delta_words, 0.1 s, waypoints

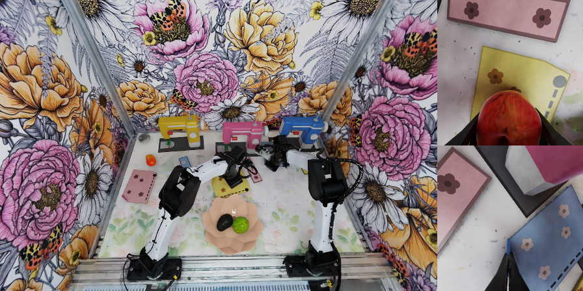R 276 890 629, -15 89 44, 59 -27 76, 3. L 74 874 515, 19 95 23, 52 10 -85, 64. Camera 912, 0 76 65, 100 0 0

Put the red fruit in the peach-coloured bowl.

R left 8 down 1 away 7 tipaway 1 ccw 1 tipleft 2 close 3 L tipaway 0 close 5
